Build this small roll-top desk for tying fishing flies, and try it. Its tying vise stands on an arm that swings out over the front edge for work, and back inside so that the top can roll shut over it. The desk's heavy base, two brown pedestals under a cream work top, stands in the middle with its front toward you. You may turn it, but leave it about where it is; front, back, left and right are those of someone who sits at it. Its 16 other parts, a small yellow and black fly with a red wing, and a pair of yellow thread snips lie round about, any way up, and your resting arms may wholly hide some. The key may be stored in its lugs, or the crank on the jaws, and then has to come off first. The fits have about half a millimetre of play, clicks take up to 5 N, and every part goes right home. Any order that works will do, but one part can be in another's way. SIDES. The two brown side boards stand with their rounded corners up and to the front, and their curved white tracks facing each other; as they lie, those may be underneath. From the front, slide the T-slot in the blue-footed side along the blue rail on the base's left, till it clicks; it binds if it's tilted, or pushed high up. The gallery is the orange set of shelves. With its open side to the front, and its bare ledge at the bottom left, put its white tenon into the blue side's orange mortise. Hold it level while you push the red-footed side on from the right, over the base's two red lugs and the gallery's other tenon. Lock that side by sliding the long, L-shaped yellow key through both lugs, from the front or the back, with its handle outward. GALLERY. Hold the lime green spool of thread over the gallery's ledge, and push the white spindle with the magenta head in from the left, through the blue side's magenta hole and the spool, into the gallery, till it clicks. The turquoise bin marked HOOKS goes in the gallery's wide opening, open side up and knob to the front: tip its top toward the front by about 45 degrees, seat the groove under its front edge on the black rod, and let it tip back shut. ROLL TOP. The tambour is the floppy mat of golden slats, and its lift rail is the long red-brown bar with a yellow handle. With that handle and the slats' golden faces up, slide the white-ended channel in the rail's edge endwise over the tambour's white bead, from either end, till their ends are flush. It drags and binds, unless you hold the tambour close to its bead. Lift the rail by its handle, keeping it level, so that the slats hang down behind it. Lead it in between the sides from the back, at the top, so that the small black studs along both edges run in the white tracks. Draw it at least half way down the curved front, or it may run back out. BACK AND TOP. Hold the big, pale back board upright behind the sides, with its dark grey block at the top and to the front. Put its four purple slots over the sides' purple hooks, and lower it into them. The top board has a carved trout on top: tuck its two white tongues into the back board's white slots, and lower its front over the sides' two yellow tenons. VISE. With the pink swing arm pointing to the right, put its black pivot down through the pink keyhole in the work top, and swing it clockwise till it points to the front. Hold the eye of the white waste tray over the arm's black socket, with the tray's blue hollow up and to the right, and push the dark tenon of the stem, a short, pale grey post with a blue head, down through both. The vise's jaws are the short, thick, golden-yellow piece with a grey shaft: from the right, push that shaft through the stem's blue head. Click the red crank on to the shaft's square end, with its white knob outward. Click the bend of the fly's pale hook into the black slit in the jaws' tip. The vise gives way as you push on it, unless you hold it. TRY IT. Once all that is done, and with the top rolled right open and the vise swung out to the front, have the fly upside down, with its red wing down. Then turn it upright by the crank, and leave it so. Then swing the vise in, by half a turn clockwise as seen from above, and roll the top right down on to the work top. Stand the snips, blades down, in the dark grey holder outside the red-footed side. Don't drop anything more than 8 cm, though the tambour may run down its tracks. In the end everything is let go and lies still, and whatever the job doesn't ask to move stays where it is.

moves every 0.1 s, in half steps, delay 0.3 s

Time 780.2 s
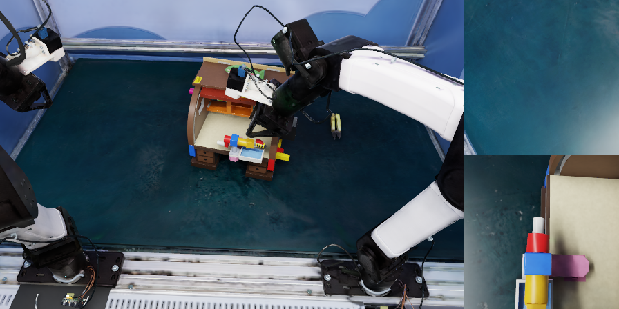C548 R514627383445582518521493597039 L410611383507584553582525449029

R491510495487504491500 L465516506497470503500
R490510496488502492500 L467514510499472504500
R494512495490502491500 L475516515497478503500
R497510494491502492500 L481516518497482503500
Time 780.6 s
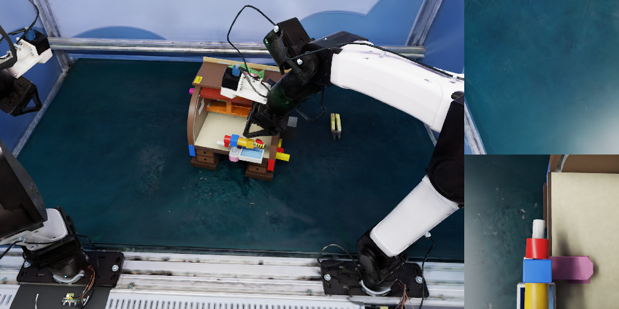C548 R513628384447584516523496597039 L406611381501584555587526458029

R494508495491502492500 L488516522497486503500
R497506494493502493500 L487516520497488503500
R497506494494502495500 L485518516496490502500
R501504493494500495500 L482520511496492502500
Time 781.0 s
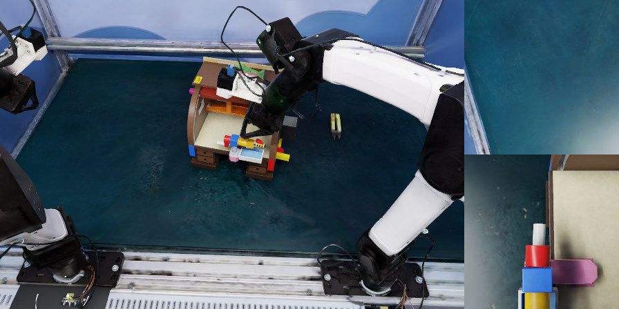C548 R512629384450585513524499597039 L404610383496583555590527466029

R501504493496500496500 L483520509496492502500
R500504492496500496500 L483520509496494502500
R498504493 L485520508496494502500
R500502494 L488516508496496502500
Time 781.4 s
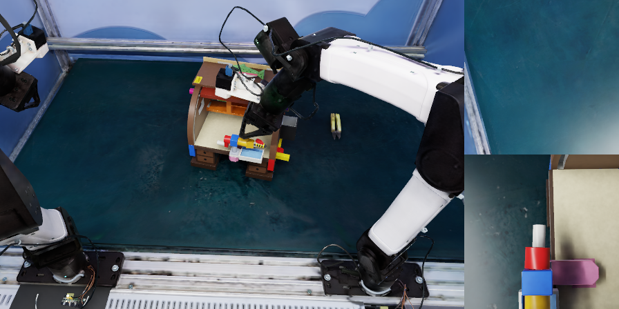C548 R511629384451586512524500597039 L404610384494583556590528468029

L492510506
L494504503
hold
hold
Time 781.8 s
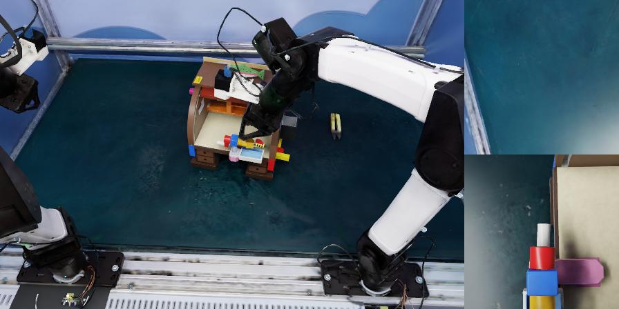C548 R511630384452587511524501597039 L403612385493584554591528469029

hold
hold
R487516502503498500500
R479528502
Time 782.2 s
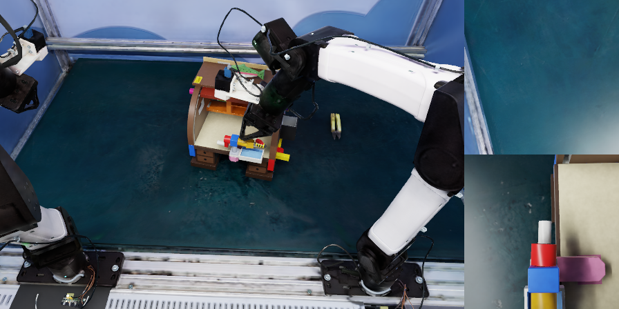C548 R511630383452587511525502597039 L402612385492584554591528470029

R475536504506498500500
R479542505
R485540508
R486534509
R490528508
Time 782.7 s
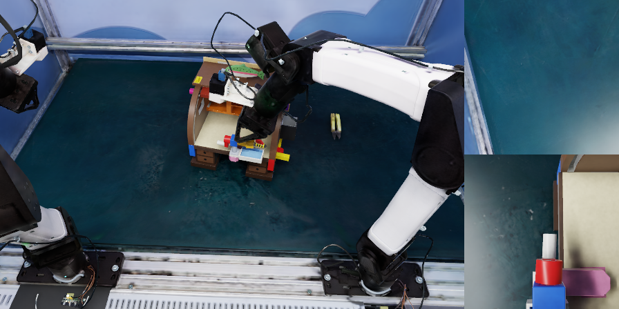C548 R508632383452587511523500597039 L402612385492584554591528470029

R490526505
R492526503
R492530503
R493532502
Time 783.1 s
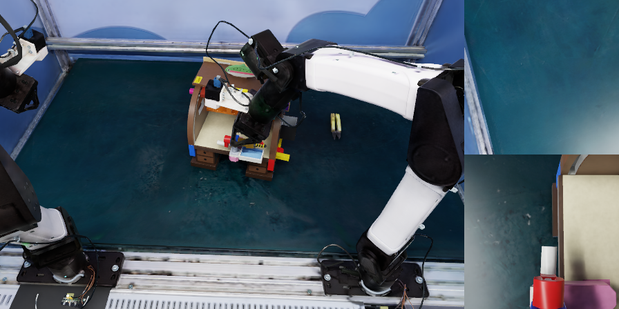C548 R506635384452587512523499597039 L402612385492584554591528470029

R496526502
R497520500
R500516500
R501516499
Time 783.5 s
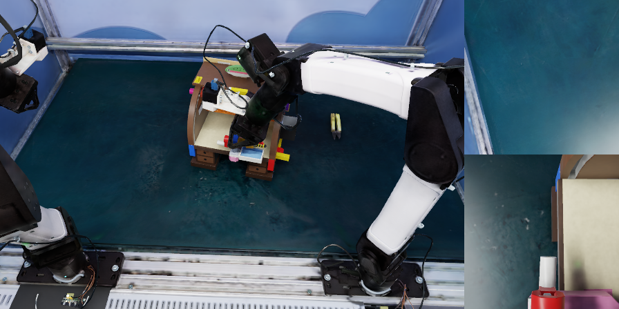C548 R505638385452587512523499597039 L402612385492584554591528470029

R503516497
R503516497
R503512497
R500506500
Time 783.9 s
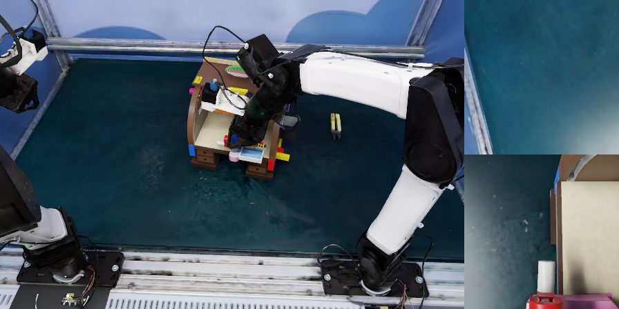C548 R504638385452587513523499597039 L402612385492584554591528470029

hold
hold
R500500500500498500461
R500500500500498500461
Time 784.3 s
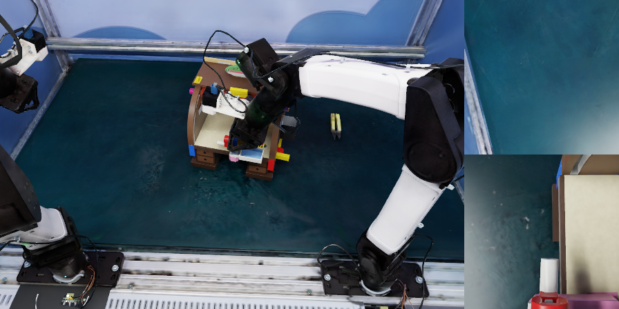C548 R505640385452587513524499597039 L402612385492584554591528470029

R500500500500498500481
R501500499500498500481
R501500499500498500481
hold
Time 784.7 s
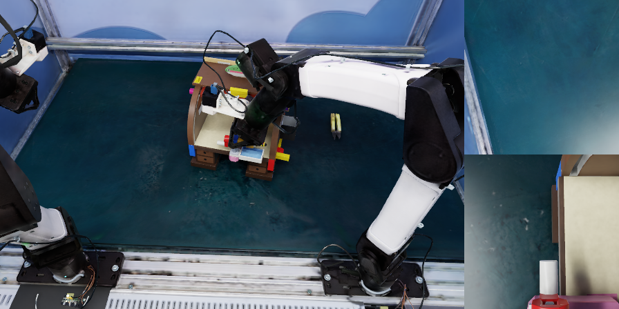C548 R505640385452587513523499597020 L402613385492584554591528470029

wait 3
R502500504500508500490
R502500510500516500490
R502500513500524500490
R501500514500528500490
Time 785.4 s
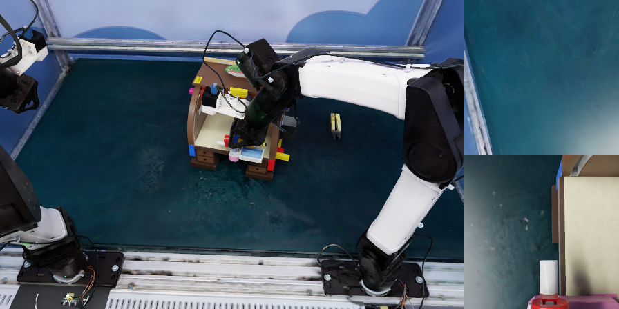C548 R505640385452587513523499597020 L402612385492584554591528470029

R499502513501532499490
R499502513501534499490
R501504511501534499490
R501504511501534499490
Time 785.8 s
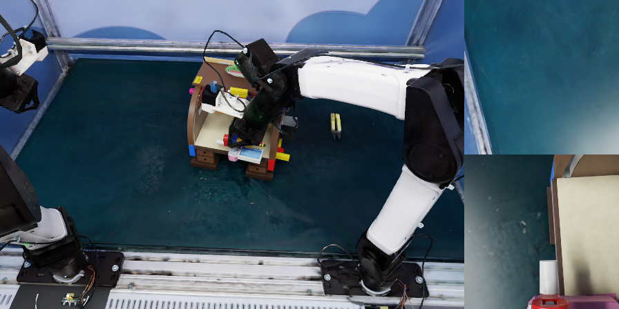C548 R504640385453587515530500595020 L402612385492584554591528469029

R501504511500534497490
R502504513500536497490
R502504513500536497490
R502504513500536497490
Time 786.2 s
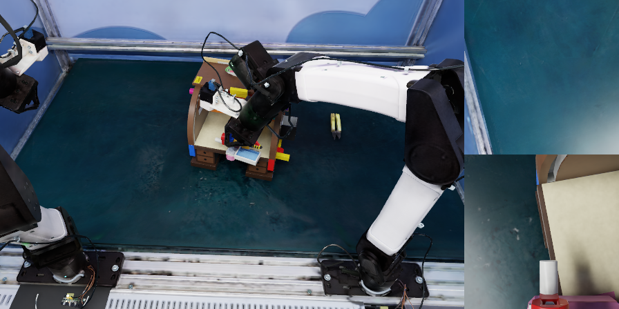C548 R503640386455587521541500591020 L402612385492584554591528469029

R501504514501536499490
R501504514501536499490
R501506514500536497490
R504506514500536497490
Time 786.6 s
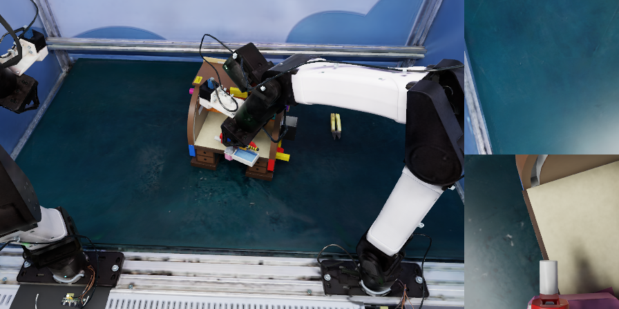C548 R502640387459587527554500584020 L402612385492584554591528469029

R504506514500538497490
R504506514498538496490
R505506515498538496490
R505506515498538496490
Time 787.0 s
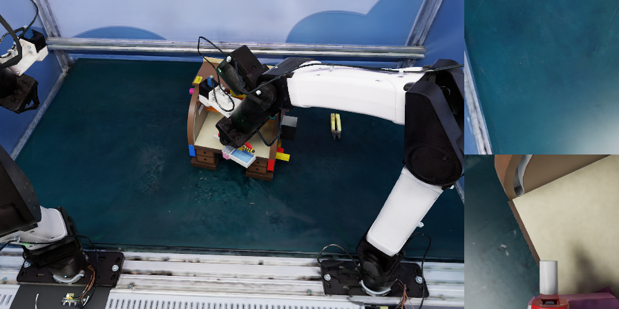C548 R501640388461587532563499578020 L402612385492584554591528469029

R506506514498538496490
R506506514497538494490
R508506512497538494490
R509506514497538494490
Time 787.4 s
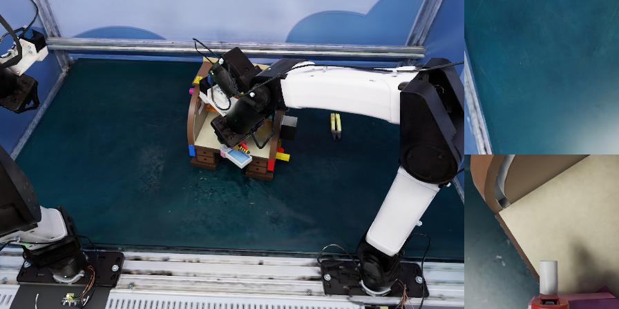C548 R500640389466586537573500568020 L402613385492584554591528469029

R511506512498538496490
R509508511500536494490
R509508511500536494490
R512508511498536493490
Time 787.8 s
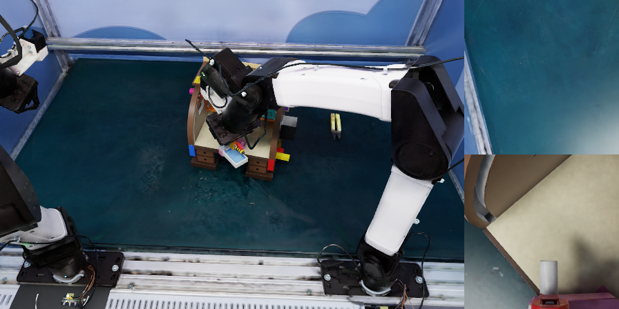C548 R500640391472587541583500556020 L402613385492584554591528469029

R512508511498536493490
R512508511498536493490
R515508508498528493490
R514508505498522493490
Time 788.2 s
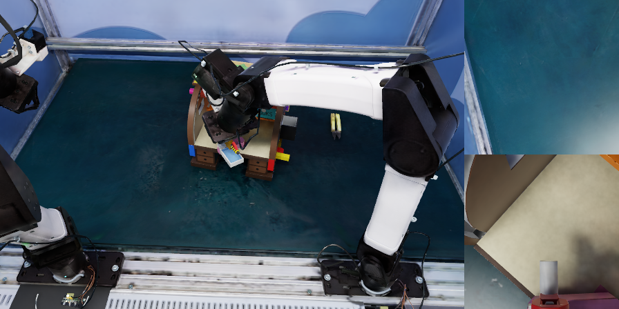C548 R499640392477587544589500546020 L402613385492584554591528469029

R514508502498514493490
R514506502498512493490
R514506502500510492490
R513506501500508492490
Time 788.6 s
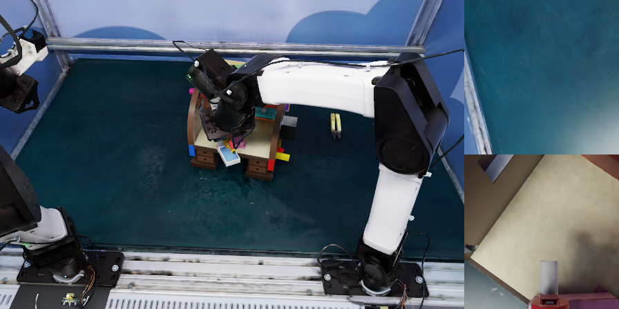C548 R499640393481587546593501537020 L403613385492584554591528469029

R513506501501506493490
R513506501500506494490
R513506501500504494490
R513506501500502494490
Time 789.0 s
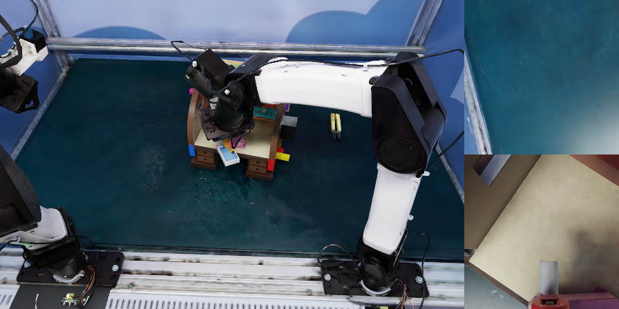C548 R499640393482587546594501535020 L403613385492584554591528469029

R510506498
R510506498
R510506498
R510506498
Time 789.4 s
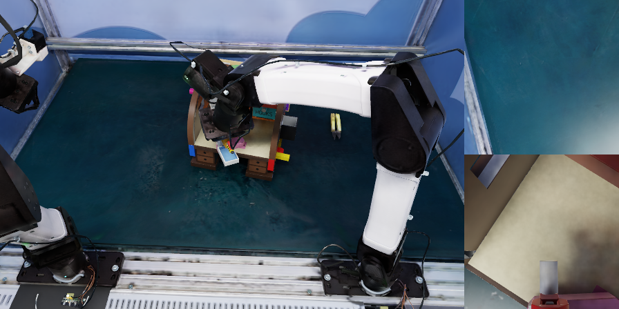C548 R499640393483586547594500533020 L403613385492584554591528469029

R510506498
R510506498
R510506498
R508506497
R508506497
R508506497
R508506497
R508506500498508496490
R509506502498516496490
R507504504498522496490
R507504507497526497490
R507504507497528497490
R507504507497530497490
R507504507497530497490
R510506507497532497490
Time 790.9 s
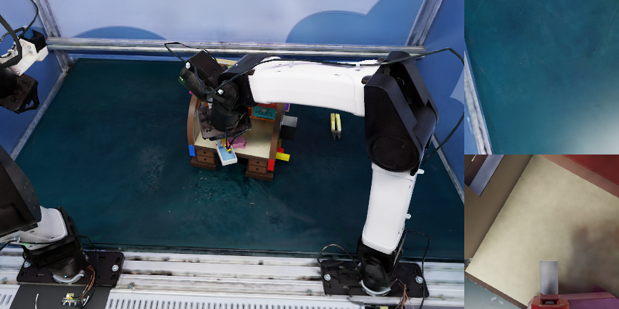C548 R499640394487586549596499526020 L403613385492584554591528469029

R510506507499530499490
R510506507499530499490
R510504504497528497490
R510506504497528497490
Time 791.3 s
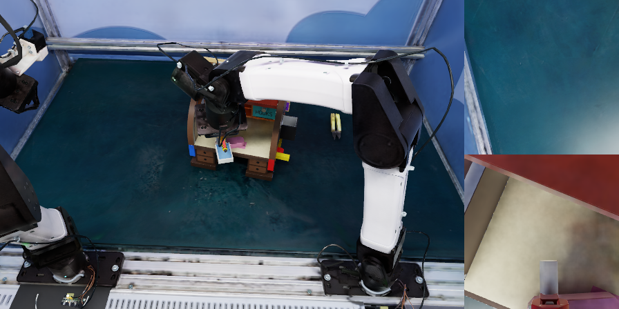C548 R499640395494587549599499514020 L403613385492584554591528469029

R510506504497528497490
R510506504496526499490
R511504502496526499490
R511504502496526499490
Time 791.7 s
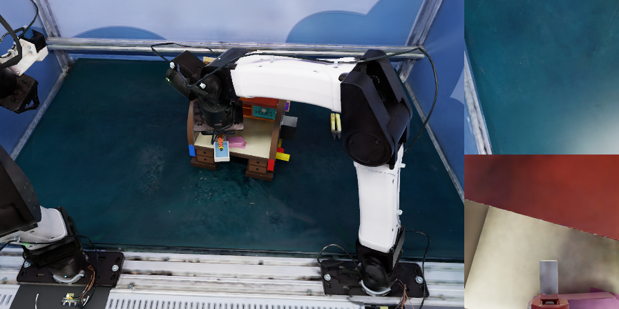C548 R499640397500586550600499502020 L403613385492584554591528469029

R513504504496526499490
R513504504494526497490
R513504504494526497490
R513504504496526499490
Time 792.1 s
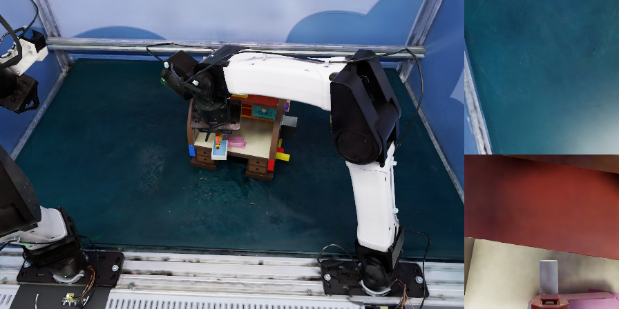C548 R499640398505586550600500491020 L403613385492584554591528469029

R514504502496526499490
R514504502496524499490
R514504502496524499490
R514504502494524497490
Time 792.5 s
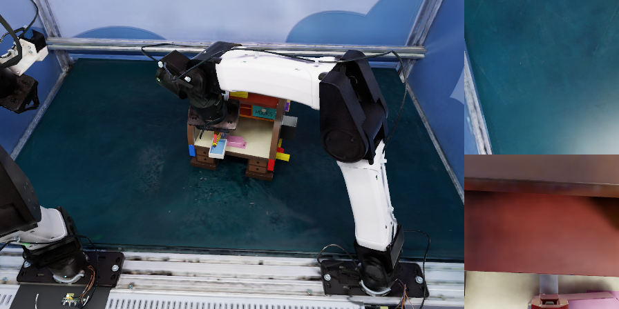C548 R499640399511586549598499479020 L403613385492584554591528469029

R513504504494522500490
R512504505494522500490
R507504507496518502490
R505504507496516502490
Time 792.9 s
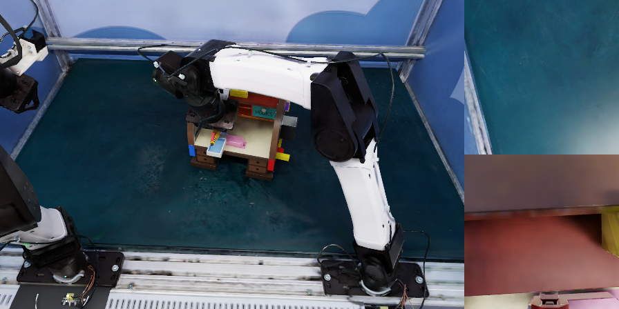C548 R500640400516586549596499471020 L403613385492584554591528469029

R502504507496512502490
R500504508496510504490
R500502508496508504490
R500504508496506504490
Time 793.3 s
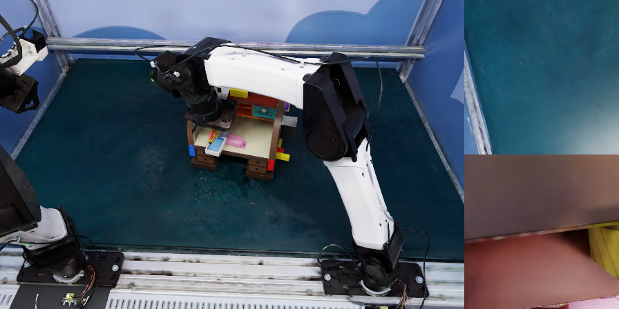C548 R500640401519586547594498465020 L403613385492584554591528469029

R499504507496506504490
R499504507496504504490
R499504507496504504490
R499504507497504506490
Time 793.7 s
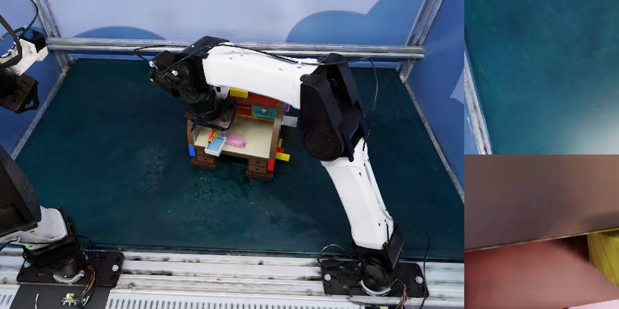C548 R500640401520586547593498464020 L403613385492584554591528469029

R500504506497504506490
R499502504
R499504504
R497502503
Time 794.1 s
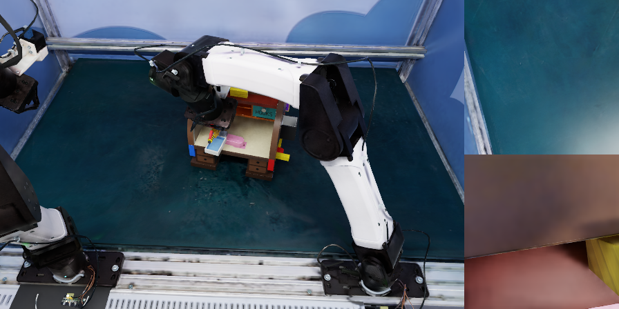C548 R500640401520586546593498463020 L403613385492584554591528469029

R497502503
R497502503
R497502503
R497502503
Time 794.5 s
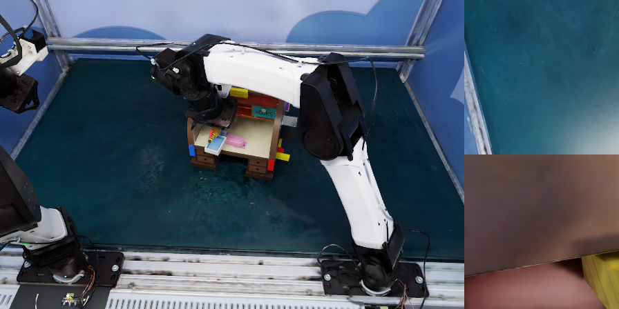C548 R500640401520587545592499462020 L403613385492584554591528469029

R497502503
R497502503
R497502503
R497502503500500500514
R497502503500500500514
R496502502501500501512
R477490501506496508500
R473482497508496510500
R477482498508496510500
R479484500508496510500
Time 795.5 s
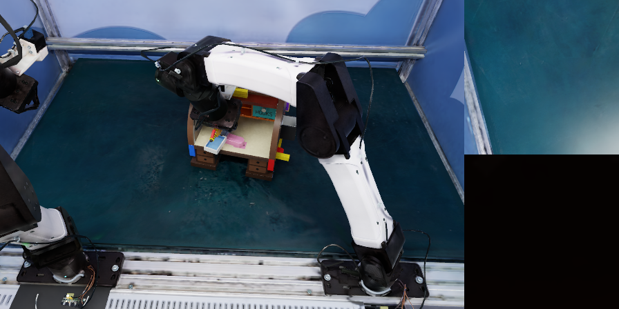C548 R504642402524587542591494460032 L403613385492584554591528469029

R480484501508496510500
R485484502506498508500
R490484502505500507500
R496486502503500506500
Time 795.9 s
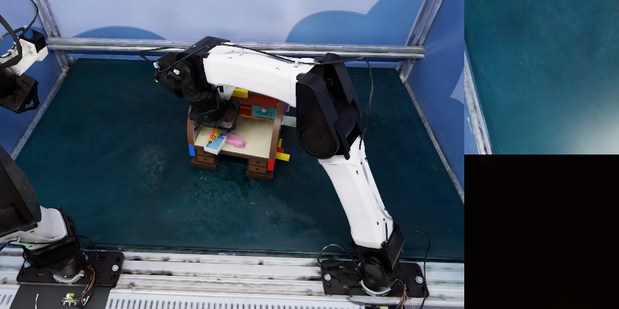C548 R502642402523587543592495461032 L403613385492584554591528469029

R497486503
R499490501
R500496500
hold
